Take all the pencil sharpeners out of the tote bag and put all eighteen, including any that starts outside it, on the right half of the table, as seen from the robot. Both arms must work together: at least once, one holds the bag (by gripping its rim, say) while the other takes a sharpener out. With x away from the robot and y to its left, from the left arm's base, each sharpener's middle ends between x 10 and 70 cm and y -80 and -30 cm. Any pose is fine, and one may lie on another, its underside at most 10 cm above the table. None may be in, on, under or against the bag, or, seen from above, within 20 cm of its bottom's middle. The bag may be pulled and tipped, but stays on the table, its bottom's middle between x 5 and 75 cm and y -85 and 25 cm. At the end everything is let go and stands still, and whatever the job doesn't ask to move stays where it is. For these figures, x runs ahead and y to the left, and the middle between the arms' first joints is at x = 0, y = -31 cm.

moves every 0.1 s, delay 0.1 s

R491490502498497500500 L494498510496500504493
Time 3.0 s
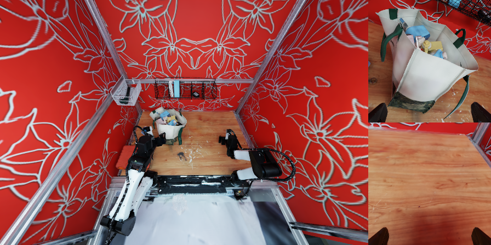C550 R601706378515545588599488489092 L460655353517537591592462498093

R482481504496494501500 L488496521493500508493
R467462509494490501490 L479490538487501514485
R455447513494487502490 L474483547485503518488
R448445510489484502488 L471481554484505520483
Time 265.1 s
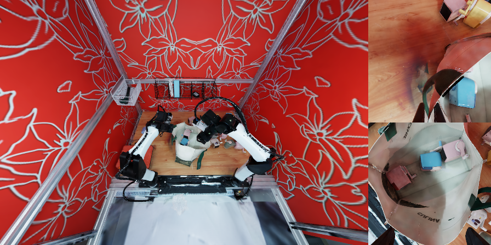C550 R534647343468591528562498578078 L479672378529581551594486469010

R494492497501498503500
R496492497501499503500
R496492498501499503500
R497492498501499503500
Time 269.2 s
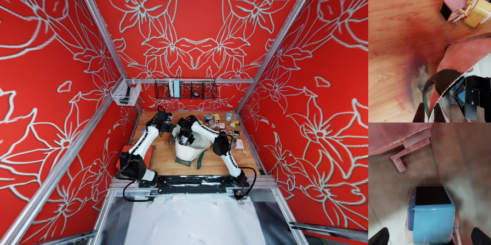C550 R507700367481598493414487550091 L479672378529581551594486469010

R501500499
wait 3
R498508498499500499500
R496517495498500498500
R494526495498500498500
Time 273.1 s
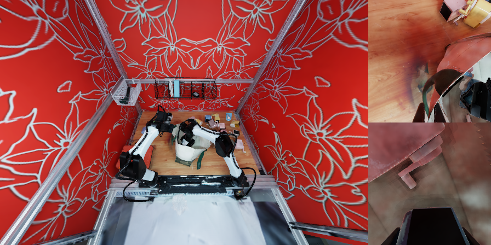C550 R511705361480598492427491568063 L479672378529581551594486469010

R524407485499545512490
R527415479498546510490
R530422476498547508490
R536427475499548507490
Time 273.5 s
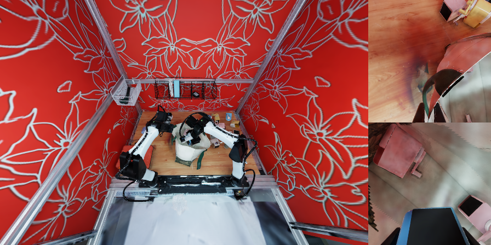C550 R520680355471596501463488592063 L479672378529581551594486469010

R541429475500548507490
R546433473500549509490
R550437472500550510490
R553444473499551513490
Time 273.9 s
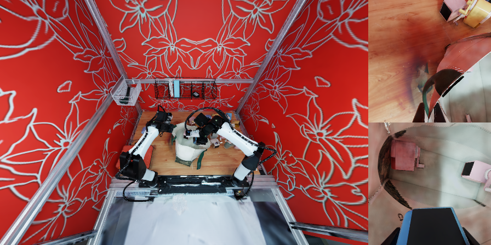C550 R532662346469594513508489599063 L479672378529581551594486469010

R552450474499551515490
R546459478499545515490
R539465483499540514490
R524476493501527511490
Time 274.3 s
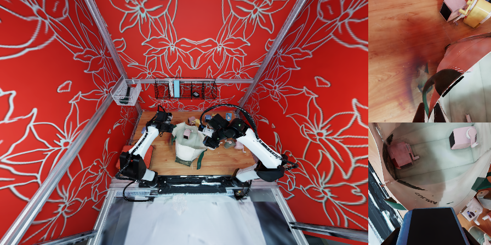C550 R547649335468592524552496585063 L479672378529581551594486469010

R513484500502517507490
R505488504504509505490
R503488505506505505490
R502487506506504505490
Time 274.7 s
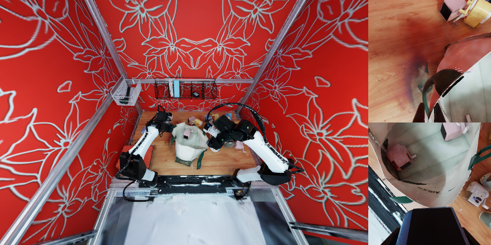C550 R550647332469592525565501576063 L479672378529581551594486469010

R502487506507503505490
R501485506507502505490
R500486505506501505490
R499490504504501503490
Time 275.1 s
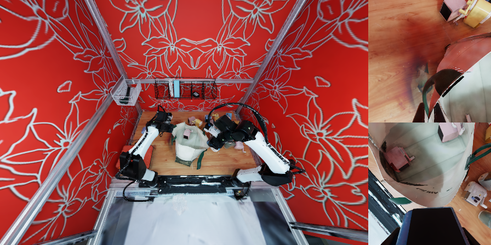C550 R551647333469591527567500575063 L479672378529581551594486469010

R498494503503500502490
R497496502
R498497501
R499498500
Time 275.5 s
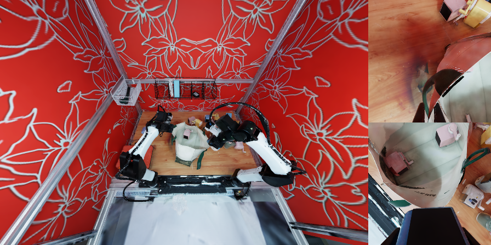C550 R551645334467589531567499574063 L479672378529581551594486469010

hold
hold
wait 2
R513501501500505500490
R526501502501510501490
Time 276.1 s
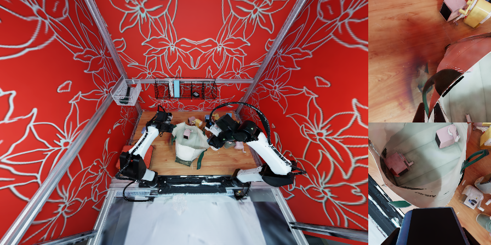C550 R551644334467589532568499574063 L479672378529581551594486469010

R549504503501519501490
R565508503501525501490
R573518503499530501490
R573526503496532500490
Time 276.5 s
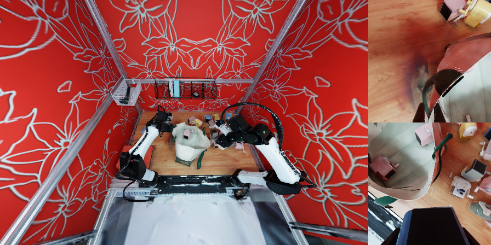C550 R567644335471586541582500558063 L479672378529581551594486469010

R569537503492532499490
R564543504489531500490
R560547504488529501490
R558547504489529502490
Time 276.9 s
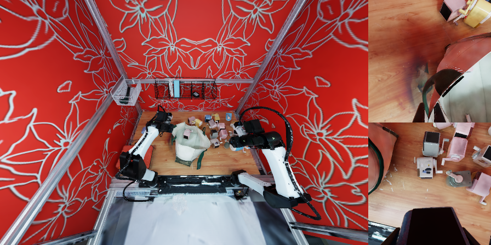C550 R589652335489588546597500523063 L479672378529581551594486469010

R556545505490528503490
R557545506491528503490
R558545507491528503490
R559547508491529503490
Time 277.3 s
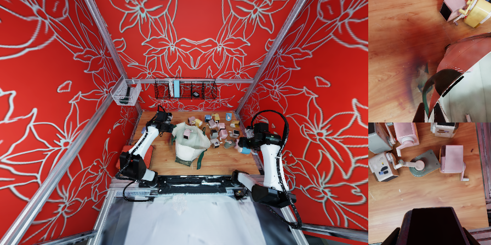C550 R612667336506594535598502479063 L479672378529581551594486469010

R555549507492526502490
R551550506493524501490
R536552503495517500490
R526553502497512500490
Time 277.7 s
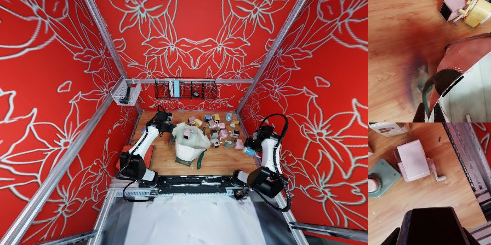C550 R629681338512596524588501452063 L479672378529581551594486469010

R513550500499507500490
R508547501500504500490
R504539502
R503533503
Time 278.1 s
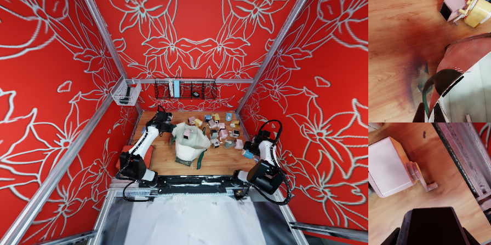C550 R633696338515596522584500446063 L479672378529581551594486469010

R502528502
R501527501
R499529500
R498530499498501502490
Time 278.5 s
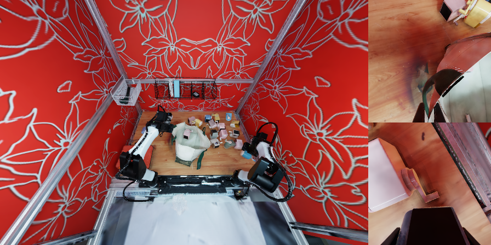C550 R634702340516596524584500446063 L479672378529581551594486469010

R497523497497501502522
R497516496497502502522
R496511495498502502519
R495511493497501502500
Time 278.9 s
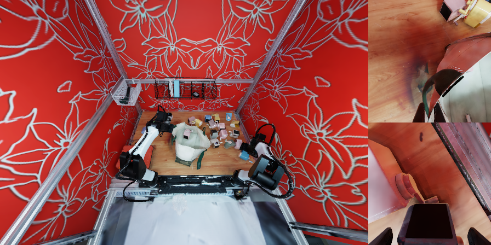C550 R635706342517595525583500445083 L479672378529581551594486469010

R493512491496501503500
R492513490495501503500
R492497489495500503500
R493480490496500503500
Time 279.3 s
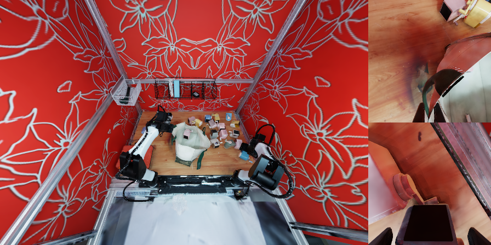C550 R635707341517595525583500444083 L479672378529581551594486469010

R493459492497500502500
R496440495
R484430496500494501500
R469430493499489502500
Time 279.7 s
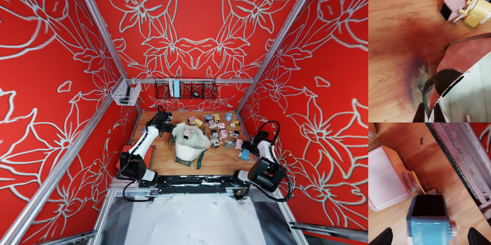C550 R635695341517596524583499444083 L479672378529581551594486469010

R446441491499479503500
R432451490499472503500
R424458489500467503500
R424460492502465503500
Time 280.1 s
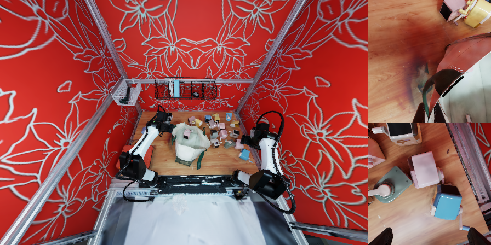C550 R621675343513594532593499463083 L479672378529581551594486469010

R425460494504465502500
R427459496505465501500
R428459497505466501500
R430459498505467501500
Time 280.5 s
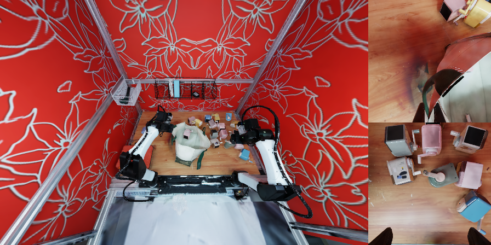C550 R597662343498592540600500505083 L479672378529581551594486469010

R430466500503470500500
R430471500502471500500
R429478501502474500500
R429481503502476500500
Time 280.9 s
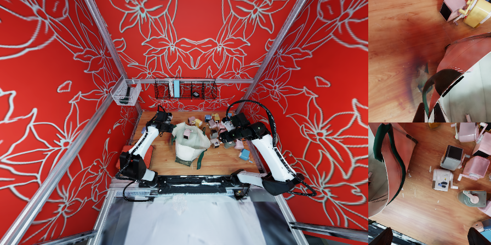C550 R572651345481589541591500542083 L479672378529581551594486469010

R428485504501478499500
R428487505501479499500
R438491505500482500495
R449493503500485500495
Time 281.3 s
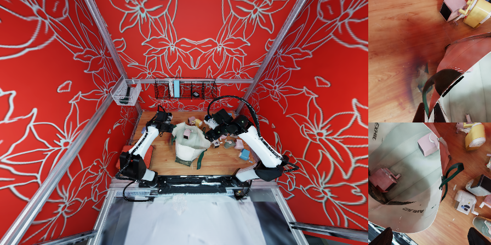C550 R550647347471589536578499563083 L479672378529581551594486469010

R472494500500490500500
R487495497500493500500
R498496496500496500500
R500496496500497500500
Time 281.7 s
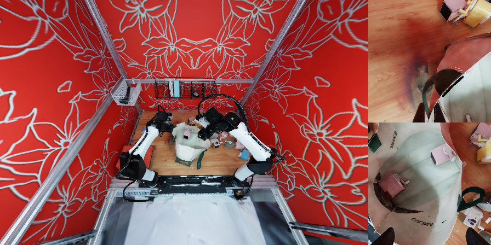C550 R538646349469589533571499571079 L479672378529581551594486469010

R499495496500497500500
R499495497500497500500
R498496497
R498501498
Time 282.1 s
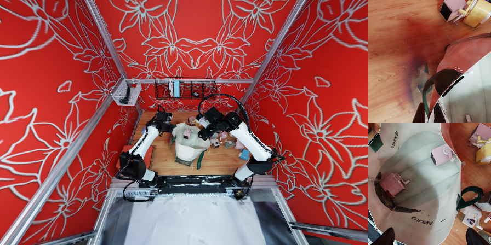C550 R538645349468589533570498571079 L479672378529581551594486469010

R498503498
R499503499
hold
hold
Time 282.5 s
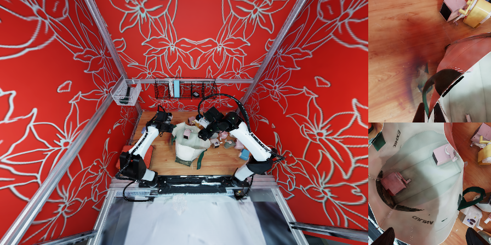C550 R538645348468589532569499573079 L479672378529581551594486469010

hold
R497507504502494497506
R494514508505488493506
R489525514509478487509
R485533520512471483506
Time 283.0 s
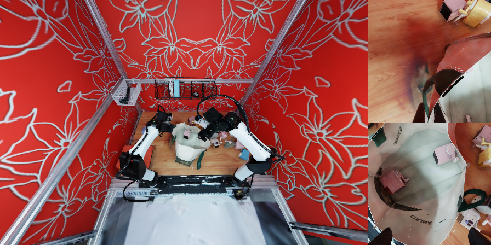C550 R538646348468589532566497575084 L479672378529581551594486469010

R482537526516465480500
R481537530518461479500
R481536531520459478500
R480536532520457478500
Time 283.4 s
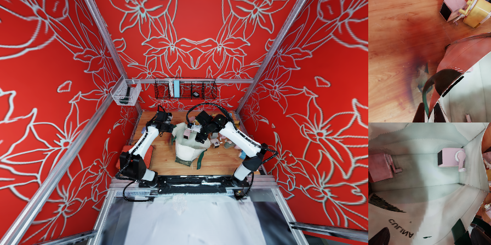C550 R533658353475592529536481591090 L479672378529581551594486469010

R481537532520457477500
R481538533520456477500
R481538533520456477500
R480538533519456476500
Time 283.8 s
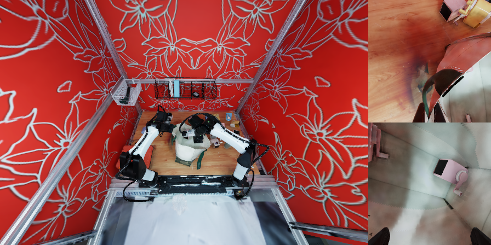C550 R526672363482592534483463591090 L479672378529581551594486469010

R479539534519457476500
R479541534519457475500
R481542534518458475500
R481542535518459474500
